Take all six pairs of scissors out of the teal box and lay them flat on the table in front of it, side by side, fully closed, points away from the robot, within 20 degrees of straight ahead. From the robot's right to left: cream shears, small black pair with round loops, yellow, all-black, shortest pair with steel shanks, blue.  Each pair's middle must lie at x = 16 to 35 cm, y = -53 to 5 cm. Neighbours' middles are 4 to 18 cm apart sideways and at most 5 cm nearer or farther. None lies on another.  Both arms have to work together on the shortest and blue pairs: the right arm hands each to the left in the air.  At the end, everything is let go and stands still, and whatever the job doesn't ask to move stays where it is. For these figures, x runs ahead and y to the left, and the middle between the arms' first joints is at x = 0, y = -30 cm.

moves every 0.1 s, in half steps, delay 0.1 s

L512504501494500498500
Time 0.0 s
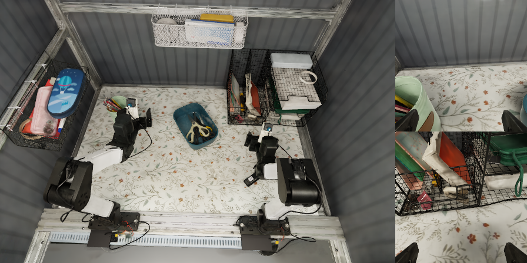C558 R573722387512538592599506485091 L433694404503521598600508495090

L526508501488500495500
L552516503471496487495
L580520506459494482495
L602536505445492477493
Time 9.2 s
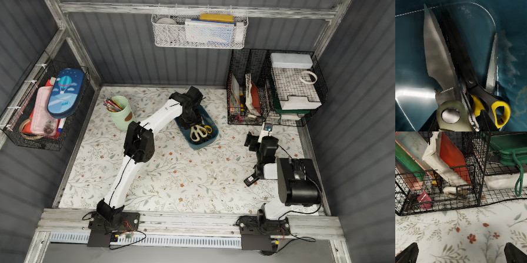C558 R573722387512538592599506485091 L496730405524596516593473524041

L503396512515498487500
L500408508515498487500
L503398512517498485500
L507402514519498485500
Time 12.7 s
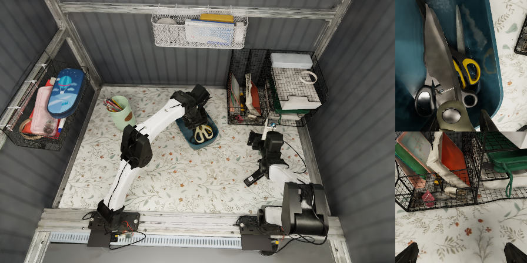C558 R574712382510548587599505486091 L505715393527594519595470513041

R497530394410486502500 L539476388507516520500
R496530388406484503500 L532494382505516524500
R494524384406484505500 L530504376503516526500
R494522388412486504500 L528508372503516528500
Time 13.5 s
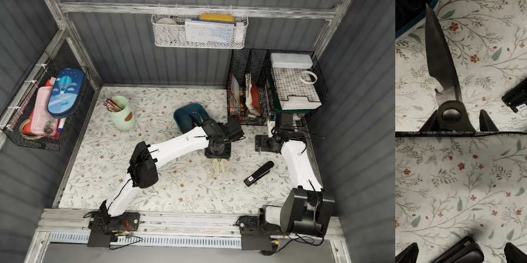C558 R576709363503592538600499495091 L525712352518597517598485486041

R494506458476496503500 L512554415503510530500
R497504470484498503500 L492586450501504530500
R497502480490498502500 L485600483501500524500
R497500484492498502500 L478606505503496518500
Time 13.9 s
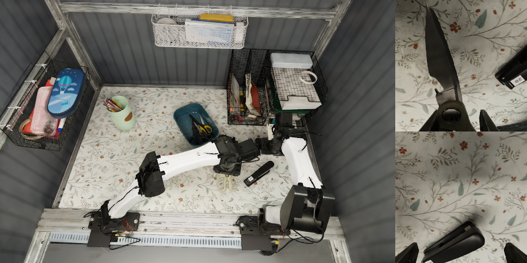C558 R575710359502596529600499496091 L531717338512598516597491478041

R497500486492498502500 L483608517505496514500
R498498490494498502500 L491592518506496508500
R498498494 L495580520506496506500
L493568516506498506500
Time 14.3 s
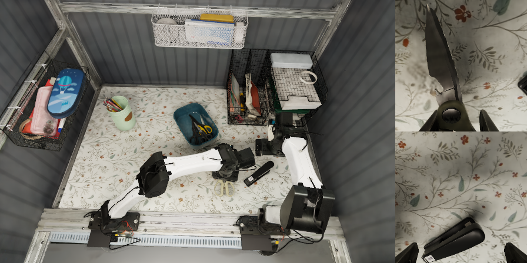C558 R575710357501596526600500497091 L530730337509598515597495478041

L489562515504498508500
L485554511504498510500
L483546511502498510500
L478540509503498512500
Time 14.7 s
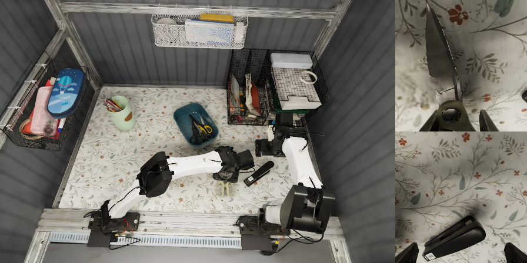C558 R575710357500597525600500497091 L531735338511598516597493478041

L476538507503498514500
L474536507503498514500
L474536505503498514500
L474534505503498514520
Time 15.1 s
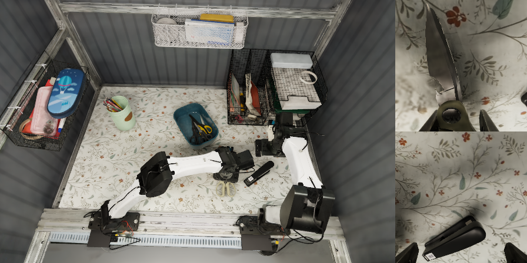C558 R575710357500597525600500497091 L532735338512598517597492478041

L474534505503498514520
L476530505501498514513
L480524503500498510500
L486514503500500506500
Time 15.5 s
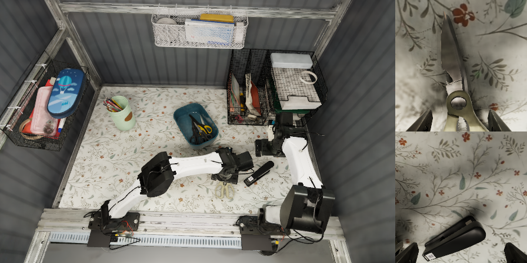C558 R575710357500597525600500497091 L530738339508598518598496479060

L492502500
L494500500
L494500500
L494500500
L494500500
L494500500
L494500500
L494500500
L494500500
L496494500
L498490500
L500470502
L502450504
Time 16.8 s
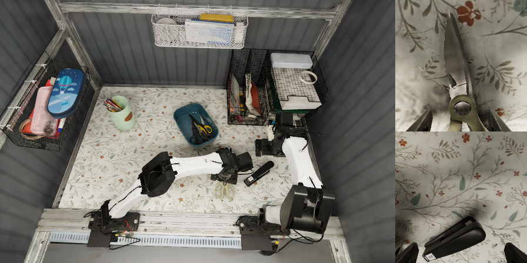C558 R575710357500597526600500497091 L529739339507598518598497479060

R486500509500498500500 L504418504
R473502515498494500500 L502398504
R442504535498486500494 L470402509
R414506548496482500494 L439412515498504502500
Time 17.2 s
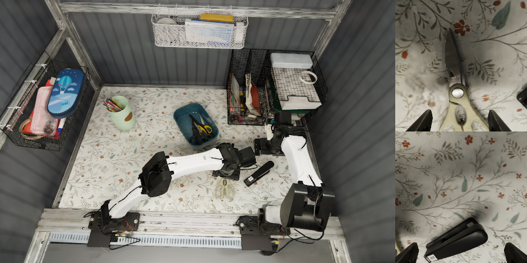C558 R572710359500597525600500500089 L531729341508598519598496479060

R389506562496478500488 L393430527496508502500
R379506570496478498488 L374422538498512492500
R373506572496478498488 L370420546501516482500
R373508572496478498488 L384426552503520474500
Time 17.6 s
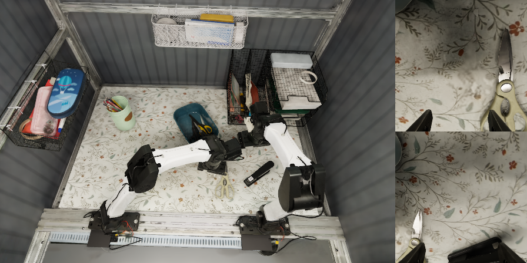C558 R553711369494597522599502517074 L511725345500599516598504479060

R375508570494476498488 L392436551505522472500
R375510566494476498488 L394446549503526474500
R377512560490474498488 L392446549503528476500
R377514554488474497488 L392442549505528476500
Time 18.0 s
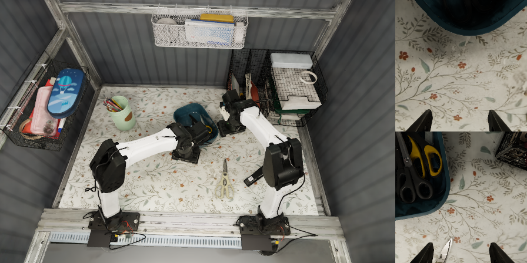C558 R531712384490597521595503533056 L486719354505599514597498476060

R386516546488474497488 L388442550505530476500
R394516535486474495489 L386442548505530478500
R425516514484478495491 L384444546505532478500
R448516501484482495495 L382446540505534480500
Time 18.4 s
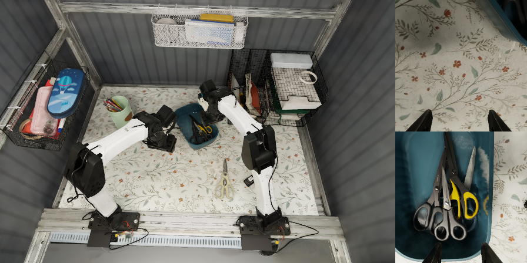C558 R510712398486597521589503545039 L462714365512598514596492473060

R481518481484490493500 L389450532503536482500
R499518472486494493500 L399450527503536482500
R503516470488496493500 L435450519505534482500
R501516476490496495500 L463452518509530484500
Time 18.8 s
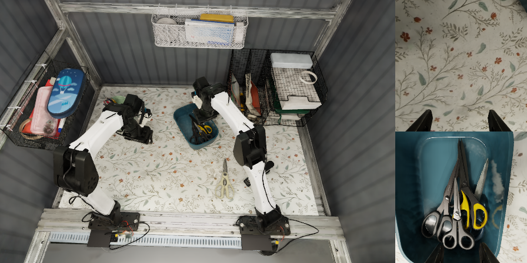C558 R506713400486598517588504548037 L438710372517598511594488467060

R499516478490496495500 L498466508507524486500
R497514480492496496500 L518474501505520486500
R497514482494496496500 L522476503503514488500
R497512488494498498500 L522474505505510488500
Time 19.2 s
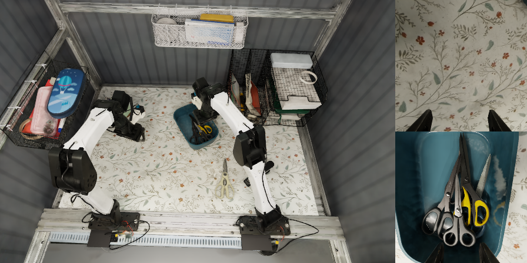C558 R506713398487598515587504549036 L433708373520597511591486460060

R502512492 L522474507505510488500
R502506498 L522474507507508488500
R502504500 L518478507505506490500
L514486503504504494500
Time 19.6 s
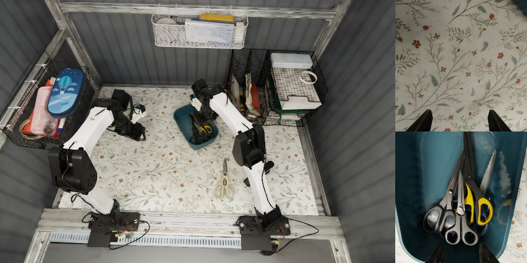C558 R506714397488598513587504550036 L434707374523597511589484457060

L508490502
L502494500
hold
hold
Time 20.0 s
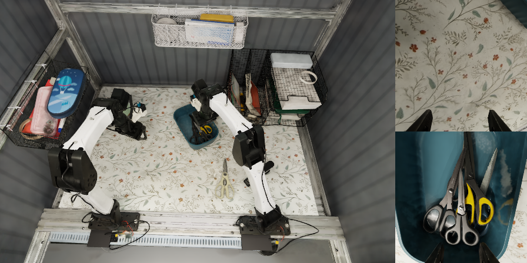C558 R506714396488598513587504550036 L436706374526596512588482456060

hold
hold
hold
hold
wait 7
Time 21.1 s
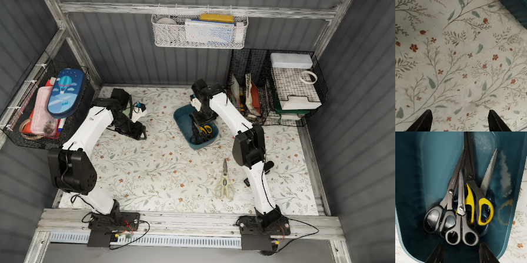C558 R505714397488598513587504550036 L436705374526596512588482456060

hold
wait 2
R500508500502498496500
R500516498504498494500
R502536496505498490500
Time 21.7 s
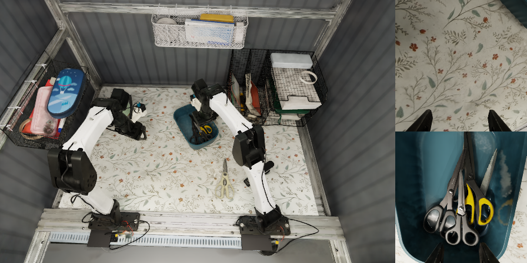C558 R505714397488598513587504550036 L435705374526596512588482456060

R502552494507498486500
R498544496509498488500
R494522506514498493500
R495508514516500497500
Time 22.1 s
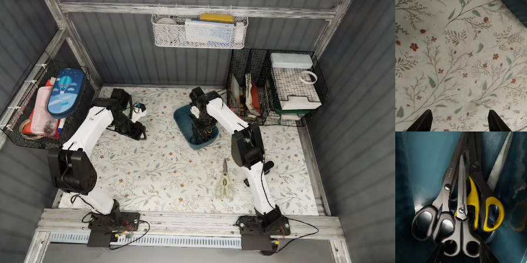C558 R506725394494599509586500551036 L435705374525596512588482456060

R499506514514500499500
R500506510512500499500
R500504506510500500500
R500504506510500500500
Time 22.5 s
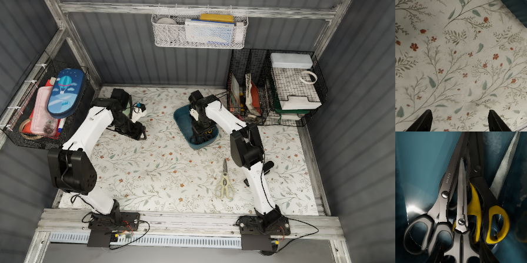C558 R506729395495599512586498551036 L435705374525596512588482456060

R498502506510500502500
R498498506508500502500
R500496506508500502500
R498496506508500502500
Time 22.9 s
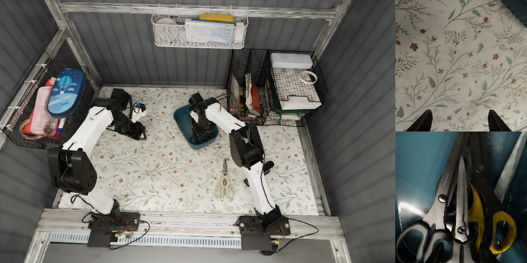C558 R506732395495599512586498551036 L435705374525596512588482456060

R500500502506500500500
R502500502506500500500
R502502500
hold
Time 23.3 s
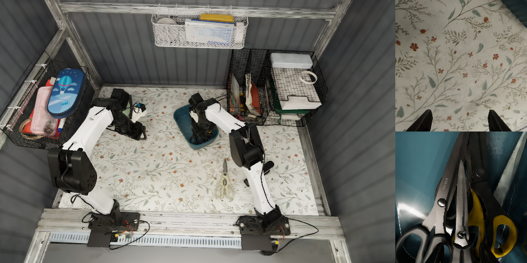C558 R505733395494599514586498551036 L435705374525596512588482456060

R504502498
R504502498
R504502498
R504502498
R504502498
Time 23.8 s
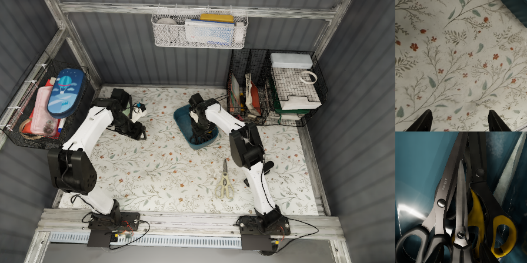C558 R505733396494599514586498551036 L435705374525596512588482456060

R504502498
R504502498
R504500498
R504500498
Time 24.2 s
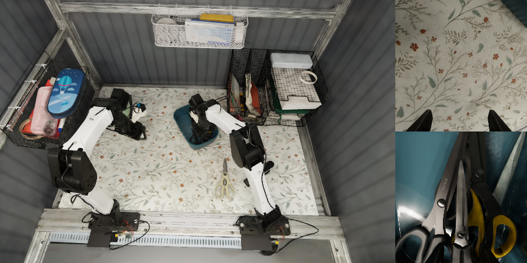C558 R505733396494599516586497551036 L435705374525596512588482456060

R504500498
R504500498500500498494
R504500498500500498494
R502500496498500500488
R498500496498500500488
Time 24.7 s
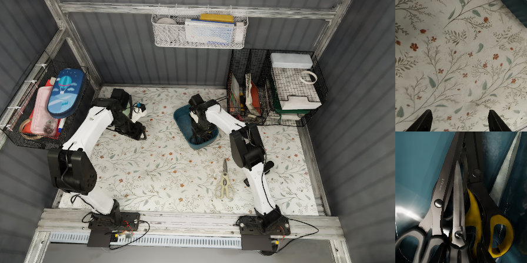C558 R506733396495598517586495551029 L435705374525596512588482456060

R498500496498500502488
R498500498498500502488
R498500498498500502494
R498500498498500502494
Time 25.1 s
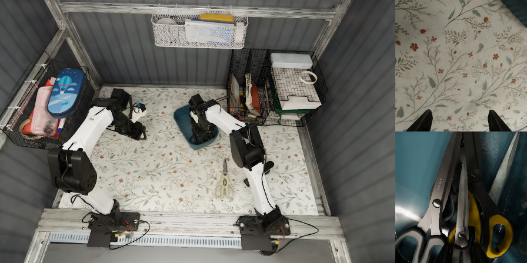C558 R506733396496598517586495551023 L435705374525596512588482456060

R496494498498500502494
R496490500498500502504
R494476502
R492462506
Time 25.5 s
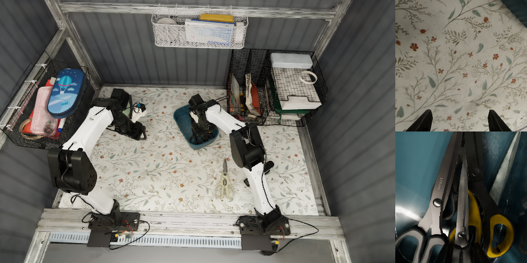C558 R506733395495599516586495551023 L435705374525596512588482456060

R489440515
R487430519
R487428517
R490432508
